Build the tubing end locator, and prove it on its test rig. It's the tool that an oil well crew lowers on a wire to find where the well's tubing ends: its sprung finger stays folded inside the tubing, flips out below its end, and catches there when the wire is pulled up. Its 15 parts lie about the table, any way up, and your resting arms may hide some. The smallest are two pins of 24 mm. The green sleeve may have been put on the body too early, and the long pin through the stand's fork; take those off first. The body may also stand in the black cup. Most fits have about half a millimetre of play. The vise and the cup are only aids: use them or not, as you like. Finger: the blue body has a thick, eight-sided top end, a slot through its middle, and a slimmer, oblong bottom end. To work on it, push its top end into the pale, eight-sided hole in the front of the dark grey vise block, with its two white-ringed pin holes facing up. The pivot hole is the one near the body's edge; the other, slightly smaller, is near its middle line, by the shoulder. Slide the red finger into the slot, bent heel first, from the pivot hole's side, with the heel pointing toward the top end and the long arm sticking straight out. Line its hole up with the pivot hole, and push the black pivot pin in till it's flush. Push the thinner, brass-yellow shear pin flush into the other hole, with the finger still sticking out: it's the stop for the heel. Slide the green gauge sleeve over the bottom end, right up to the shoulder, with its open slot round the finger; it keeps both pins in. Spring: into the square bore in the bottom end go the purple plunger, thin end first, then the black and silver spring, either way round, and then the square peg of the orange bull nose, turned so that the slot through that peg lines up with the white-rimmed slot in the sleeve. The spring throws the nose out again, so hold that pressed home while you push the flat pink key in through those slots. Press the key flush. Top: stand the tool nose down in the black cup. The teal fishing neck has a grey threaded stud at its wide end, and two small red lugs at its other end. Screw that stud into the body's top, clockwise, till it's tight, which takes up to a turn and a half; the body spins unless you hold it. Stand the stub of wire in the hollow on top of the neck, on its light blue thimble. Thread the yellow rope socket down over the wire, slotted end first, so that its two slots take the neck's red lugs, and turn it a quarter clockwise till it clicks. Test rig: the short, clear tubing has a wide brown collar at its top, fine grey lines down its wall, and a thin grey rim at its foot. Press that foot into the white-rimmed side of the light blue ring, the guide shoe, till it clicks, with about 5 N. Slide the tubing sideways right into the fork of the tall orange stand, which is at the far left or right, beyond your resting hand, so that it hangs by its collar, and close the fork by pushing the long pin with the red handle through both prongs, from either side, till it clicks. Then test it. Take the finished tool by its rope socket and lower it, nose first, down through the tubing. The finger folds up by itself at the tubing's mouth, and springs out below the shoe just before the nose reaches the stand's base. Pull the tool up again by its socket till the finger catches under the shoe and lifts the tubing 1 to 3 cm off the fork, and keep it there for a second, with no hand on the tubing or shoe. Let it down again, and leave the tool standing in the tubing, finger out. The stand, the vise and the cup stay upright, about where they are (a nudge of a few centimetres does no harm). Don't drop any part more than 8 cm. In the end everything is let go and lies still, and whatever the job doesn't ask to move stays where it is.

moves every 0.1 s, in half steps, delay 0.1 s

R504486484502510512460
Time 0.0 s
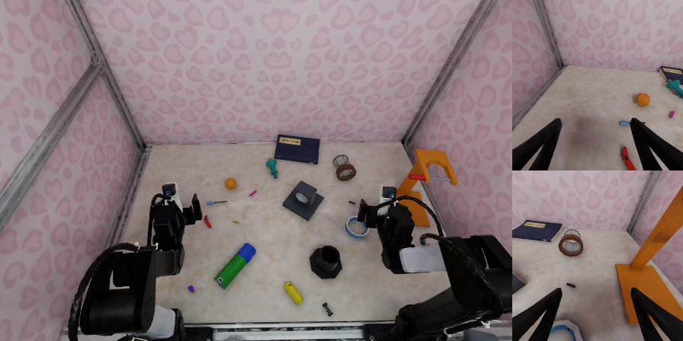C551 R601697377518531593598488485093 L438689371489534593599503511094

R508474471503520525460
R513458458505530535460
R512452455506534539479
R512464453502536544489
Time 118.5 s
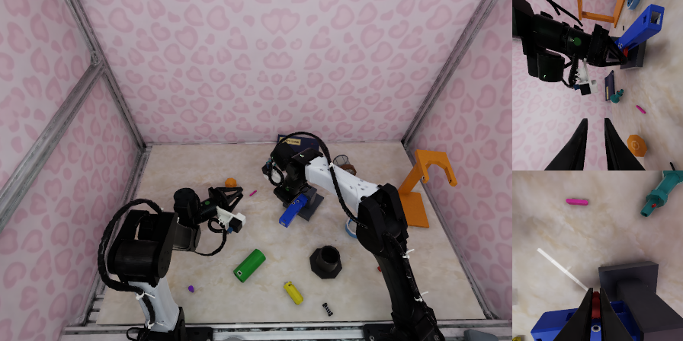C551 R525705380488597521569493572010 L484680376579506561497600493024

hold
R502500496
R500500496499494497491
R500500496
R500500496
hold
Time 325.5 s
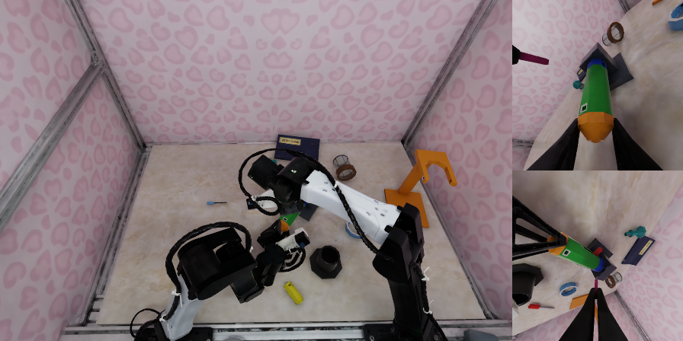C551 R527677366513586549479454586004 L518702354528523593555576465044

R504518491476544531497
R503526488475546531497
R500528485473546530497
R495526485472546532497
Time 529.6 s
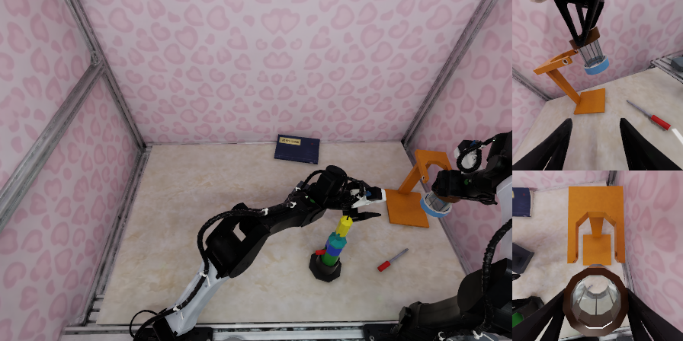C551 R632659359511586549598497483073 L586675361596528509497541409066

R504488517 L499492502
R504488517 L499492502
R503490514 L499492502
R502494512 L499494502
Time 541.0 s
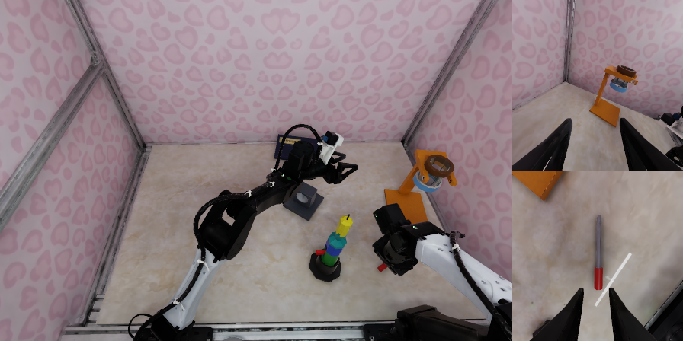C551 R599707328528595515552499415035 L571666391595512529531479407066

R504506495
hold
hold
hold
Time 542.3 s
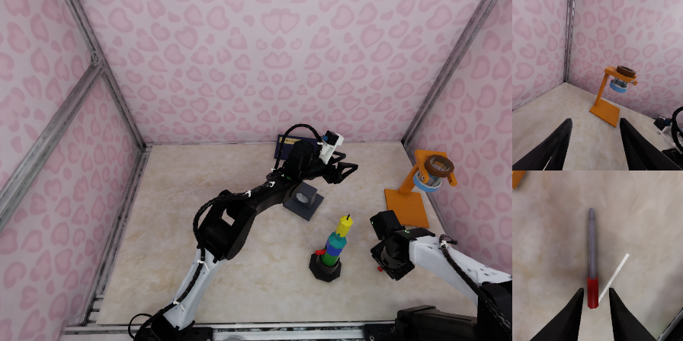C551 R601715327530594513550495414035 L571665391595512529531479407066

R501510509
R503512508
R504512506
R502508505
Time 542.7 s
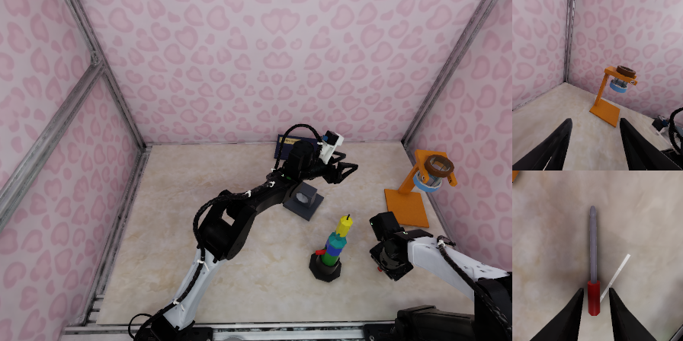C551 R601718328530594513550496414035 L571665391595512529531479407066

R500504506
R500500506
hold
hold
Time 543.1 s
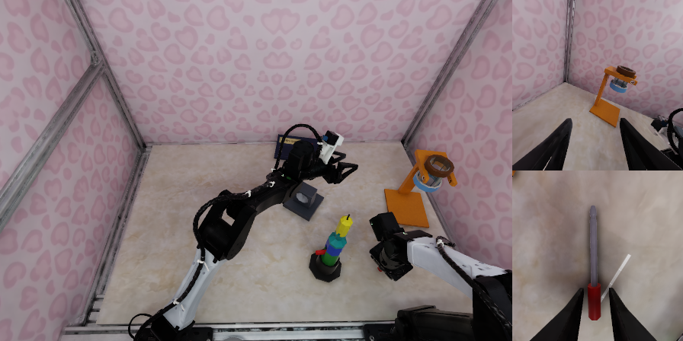C551 R601719328530594514550496414035 L571665391595512529531479407066

R501500503500498500465
R499500502500498500465
R500500500500498500486
R500500500500500500486
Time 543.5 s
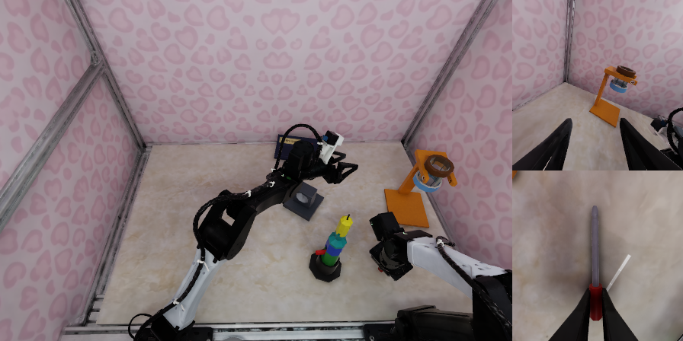C551 R601719328530594514551496414015 L571665391595512529531479407066

R500500500500500500486
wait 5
R499476502 L502496501515498500500
R499450502 L504492502531498498500
R500424511504500500490 L503488503546496497500
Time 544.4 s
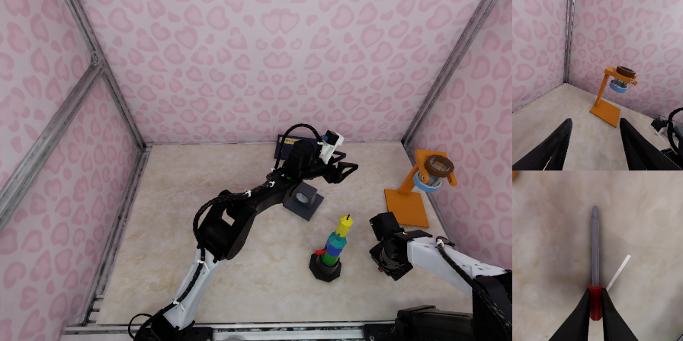C551 R601718328530594514551496414015 L571665391595511529531482407066

R500406517509502499490 L502492505554494496500
R500404515509502499490 L502502505555494497500
R503408510505504498490 L505516504556494499500
R503406510508506497490 L507530505554492500500
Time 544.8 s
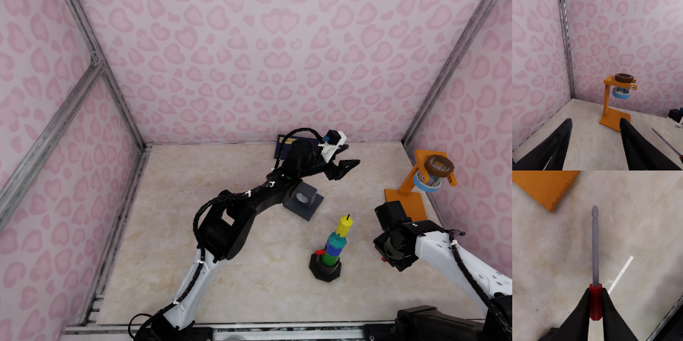C551 R601705332530594519551501414015 L571657392595499531531506405066

R502404512510506497490 L509546506550492503500
R503426508508506497490 L510556506535494504500
R502426512510506496490 L511556505528494505500
R500424517514508497490 L509546504529494503500
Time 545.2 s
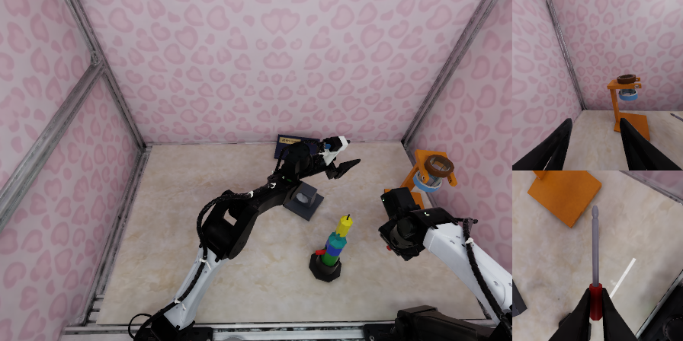C551 R601693336531592522550504413015 L571655393594489532534529411066

R497408529520508498490 L510540502532494502500
R499426523518508499490 L510540502523496503500
R498428525518508499490 L512542503523496503500
R498426527520510498490 L512540503525496502500
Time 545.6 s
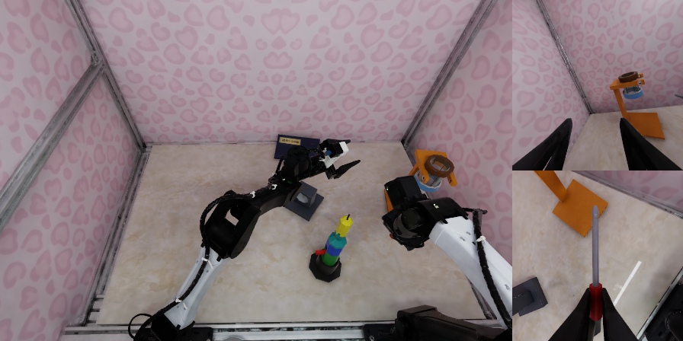C551 R601682340533590529548511413015 L571655393593483532536543417066

R496410537525510497490 L512538503528498501500
R498428532520510498490 L512544503520498504500
R500430532522510500490 L513544501520498504500
R496428535523512501490 L511544500523498503500
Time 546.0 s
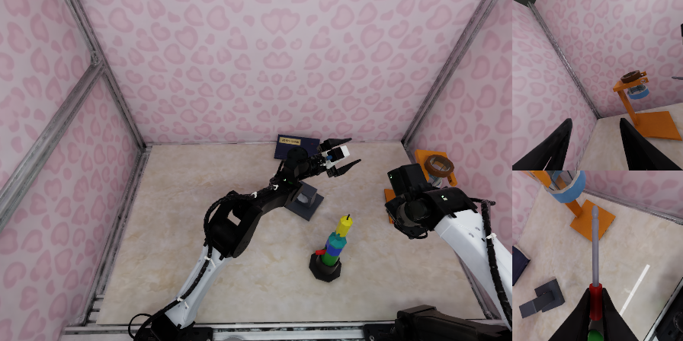C551 R601672345535586537545519413015 L572653394593478530538554425066

R495412545532512502490 L511542500527498502500
R494428536528510501490 L510548502520500504500
R496430537530512501490 L507556499517500505500
R492424546533514503490 L502562494519498506500
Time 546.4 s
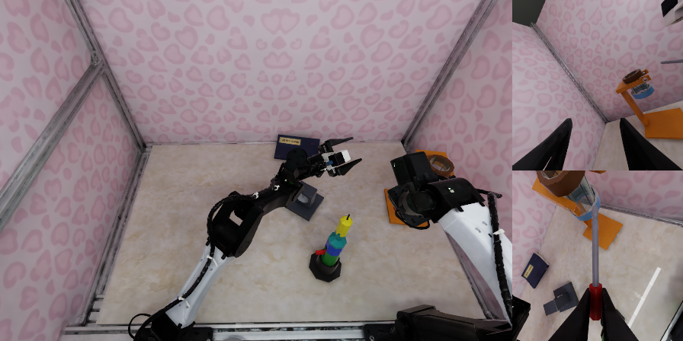C551 R600663351536582544542528413015 L572652394592472528539563433066

R490418552537514504490 L500566496517498505500
R489410560547516506490 L492586488510498506500
R487410564553518508490 L485610483499500508500
R489424554545516507490 L488612487492500510500
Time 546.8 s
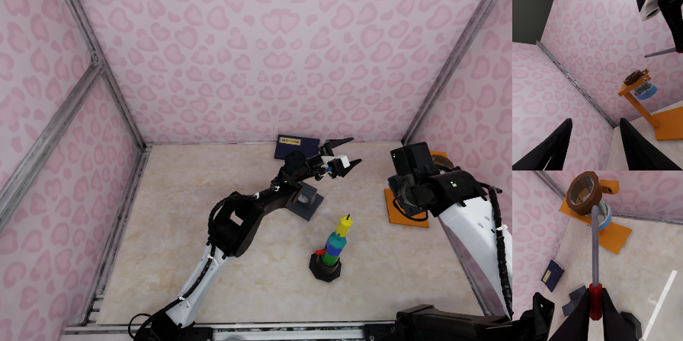C551 R599654357538576553536540416015 L571652392591467525541571443066

R487426558547516511490 L486592486493500508500
R487426559553518513490 L484572485
R483430564559518515490 L487564488494500504500
R482434566563520519490 L492550493494502504500
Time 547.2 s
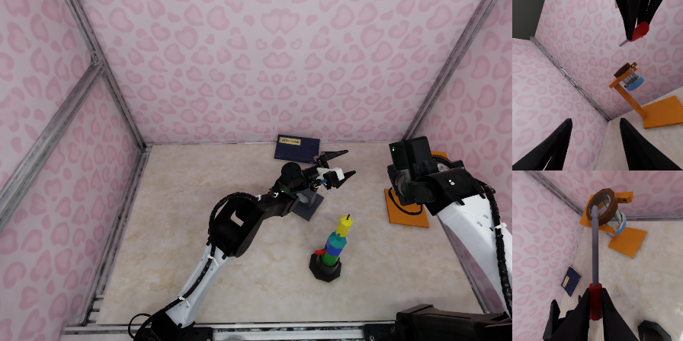C551 R598647365540567563529556422015 L569662389592469525539571442066

R481454562563520521490 L497536497495502502500
R481464557564520524490 L499538497494500504500
R480474550567520525490 L500542500491500505500
R482476544570520529490 L500544500491500507500
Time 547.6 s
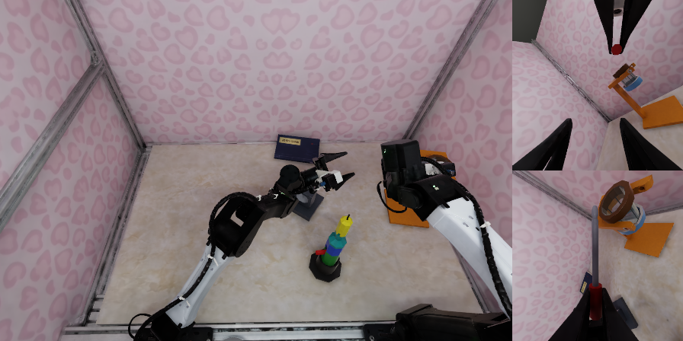C551 R595647373542555572520572433015 L569662388592468524540572443066

R485492537570520530490 L499542502491500507500
R486500533570518530490 L501534503491500505500
R486492529562514527490 L501524503495500502500
R489486526555510524490 L501520503
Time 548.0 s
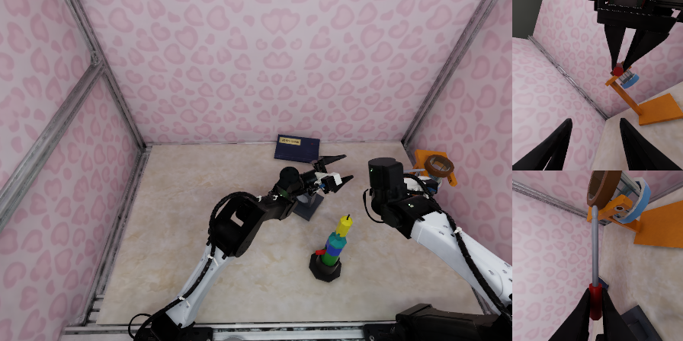C551 R594656376544545578510583446015 L568664388592470524539571442066

R490474524549508522490 L501520503
R492486520540506518490 L501516503
R491492516531506515490 L502512501
R492490514527504513490 L499504502
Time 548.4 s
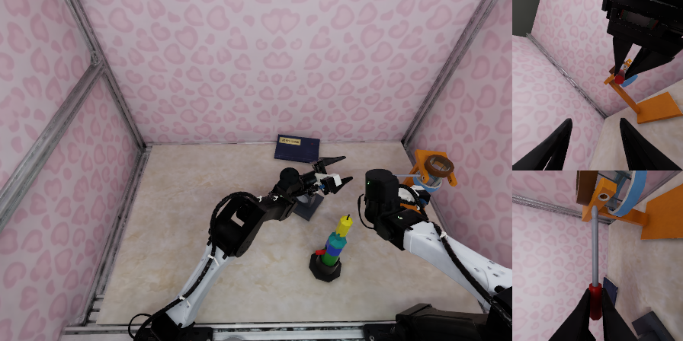C551 R594661378545535582503591459015 L568666388592471525538571441066

R491486511525502512490
R491486511521502511490
R497482512520502510490
R503478510517504507490
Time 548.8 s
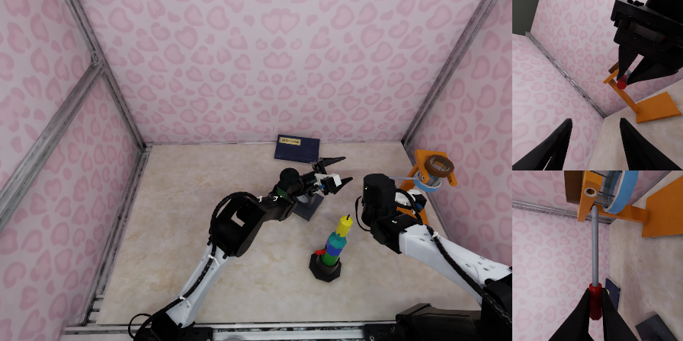C551 R594664379546532583499594465015 L569667388592471525538571440066

R510478508515506506490
R510478508515506506490
R506480507513504505490
R502480505512502507490
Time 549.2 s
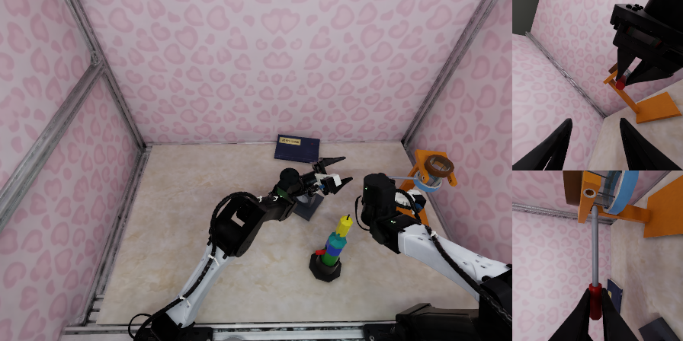C551 R595664380547530583498594467015 L569667388592471525538571440066

R500480506510500506490
R498480506510500506490
R498480506511500505490
R496480505511500505490
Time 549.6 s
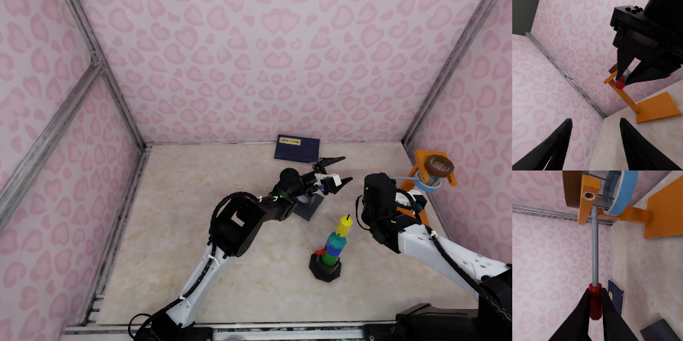C551 R595664380547530583498594467015 L569667388592471525538571440066

R497484503507500503490
R499490502
R500494500
R500496500
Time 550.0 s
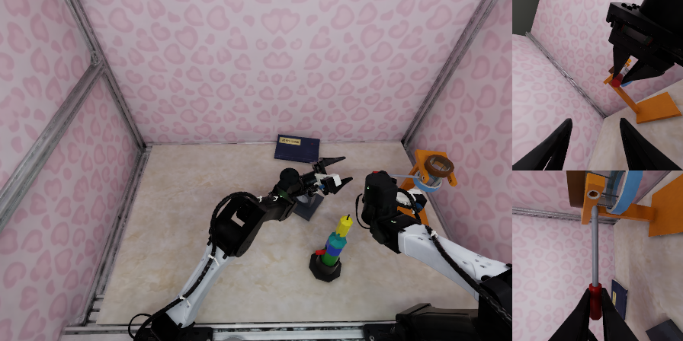C551 R595662380547528584496596471015 L569667388592471525538571440066

R500496500
R500496500
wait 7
R504496500
R507496499
R510496497
R510496496
R510498496
R508502497
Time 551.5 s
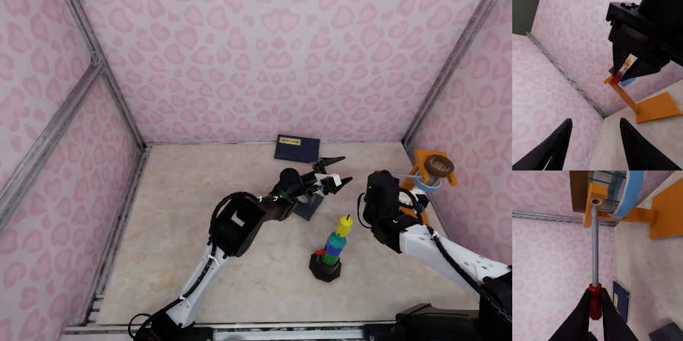C551 R597661380549527583495596472015 L568667388592471525538571440066

R505506498498494499490
R503510497496494498490
R506510496496494498490
R509512495496496498490
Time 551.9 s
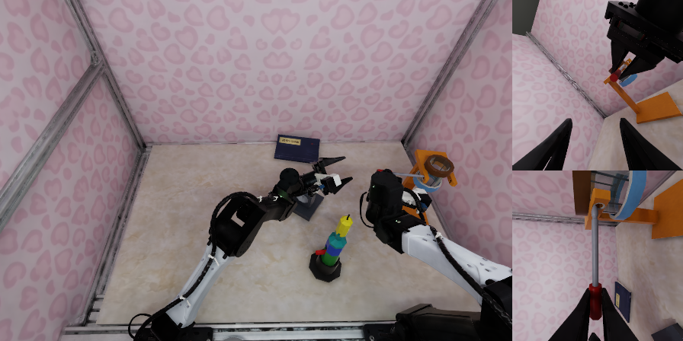C551 R598660380548526584494596473015 L568667388592471525538571440066

R511514494495498496490
R514514493495498496490
R518514492495500496490
R520514493495500496490
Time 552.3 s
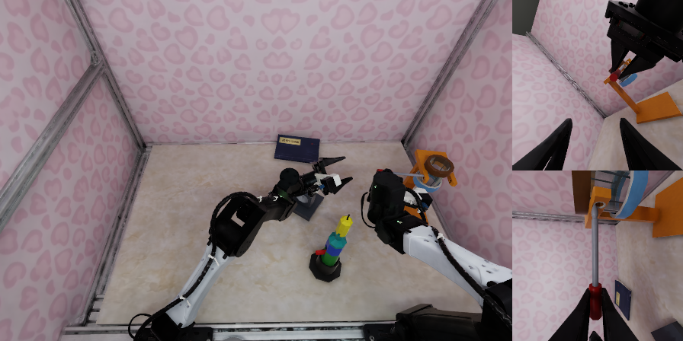C551 R597660380546527585494596473015 L568667388592471525538571440066

R520514493495502496490
R518514492496502494490
R519514490496504494490
R519514490496504494490
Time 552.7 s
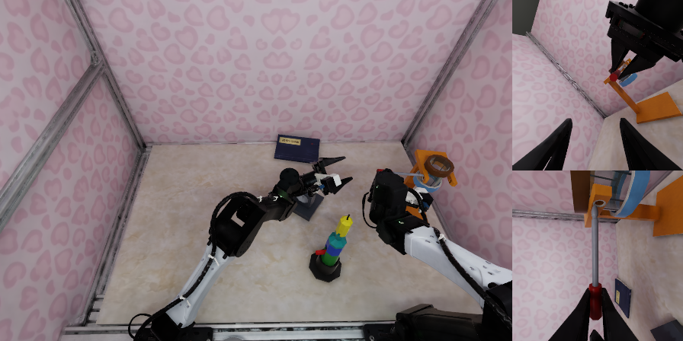C551 R597660381544527586494596473015 L568667388592471525538571440066

R519512490496504494490
R518512492495506496490
R517512494495506496490
R515510495497506497490
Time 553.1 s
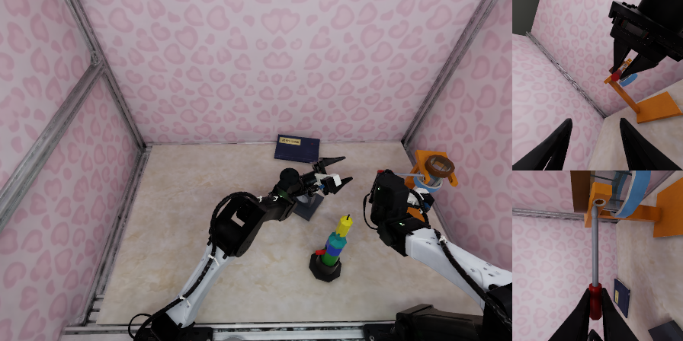C551 R598660380544526586495596473015 L568667388592471525538571440066

R510508496497506497490
R506506496
R505504498
R505504498
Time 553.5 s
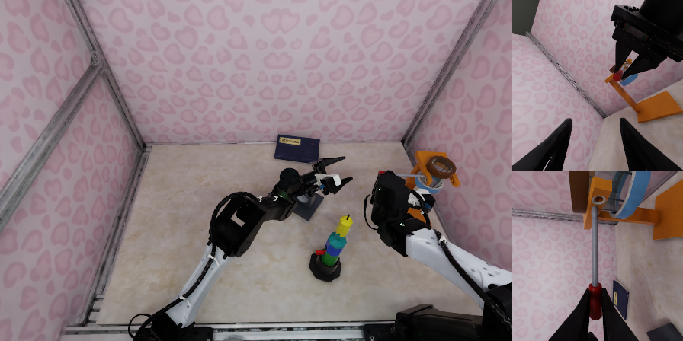C551 R599661380545527585496596472015 L568667388592471525538571440066

R505504498
R505504498
R505504498
R503502497
hold
R497502501
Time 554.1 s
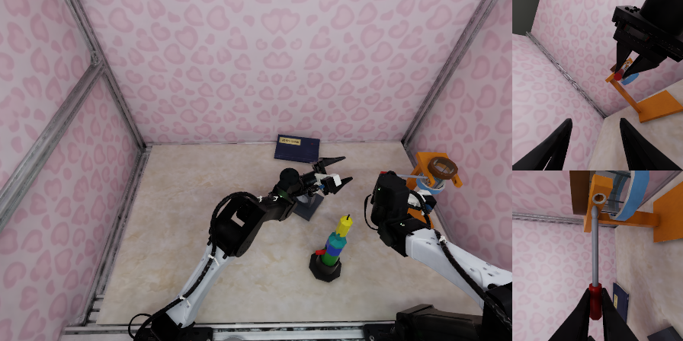C551 R600661379547526584496596472015 L568667388592471525538571440066

R495502502
R495502502
R488500502
R483500500
R481500494500496500490
R480498492500492500490
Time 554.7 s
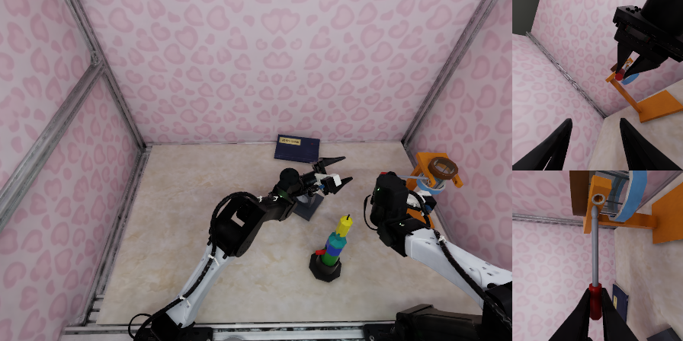C551 R601661379549526583496596472015 L568667388592471525538571440066

R479498489502486501490
R476496484501482503490
R477492482503478503490
R476488486505476504490
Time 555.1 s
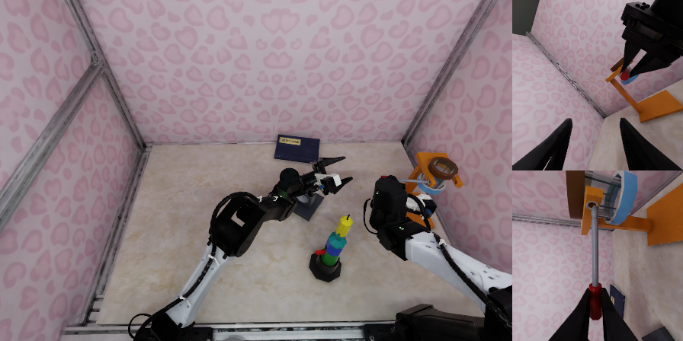C551 R601663376549527583497596471015 L568667388592471525538571440066

R473494491503478503490
R475494492502478501490
R477494493502476501490
R476492495504478502490
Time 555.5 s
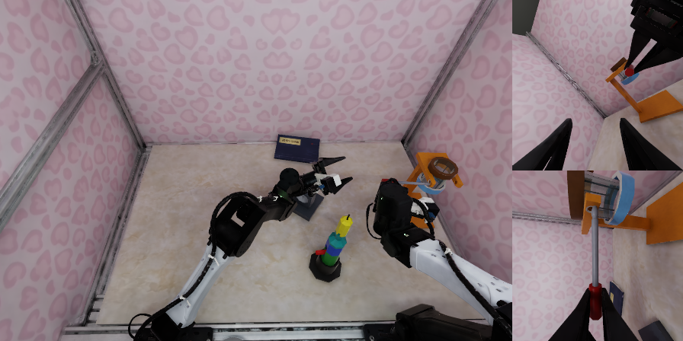C551 R600663374546527585498596471015 L568667388592471525538571440066

R478490500503480503490
R483488506503484503490
R484488507503486503490
R488488508504488502490
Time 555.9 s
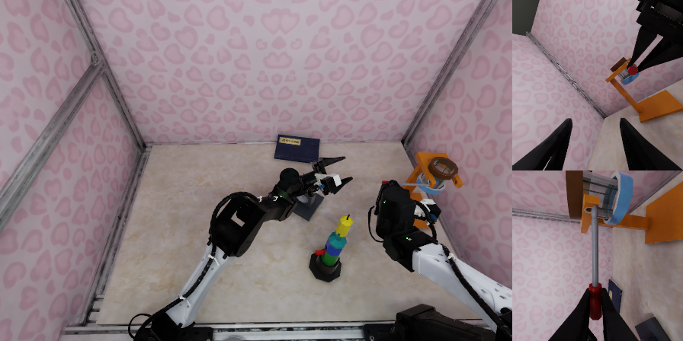C551 R600663373544527586499596471015 L568667388592471525538571440066

R488488508504488502490
R486488507504488502490
R486488507504488502490
R484488507504488502490
